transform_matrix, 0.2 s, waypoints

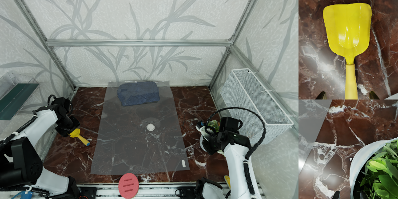R 210 -356 121, 34 4 -94, 48 -87 13, 24. L 298 383 94, 10 13 -99, 79 -62 -1, 47. Camera -51 -59 800, 64 0 -77, 0 -100 0
right matrix: 0.809 0.481 0.338 0.210 0.496 -0.867 0.045 -0.356 0.314 0.132 -0.940 0.121; gripper: 0.024
left matrix: 0.609 0.787 0.097 0.298 0.776 -0.617 0.134 0.383 0.165 -0.006 -0.986 0.094; gripper: 0.047

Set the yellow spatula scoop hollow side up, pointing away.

right matrix: 0.777 0.304 0.551 0.240 0.252 -0.953 0.171 -0.313 0.577 0.006 -0.817 0.181; gripper: 0.025
left matrix: 0.606 0.790 0.092 0.298 0.778 -0.613 0.138 0.383 0.165 -0.012 -0.986 0.094; gripper: 0.046
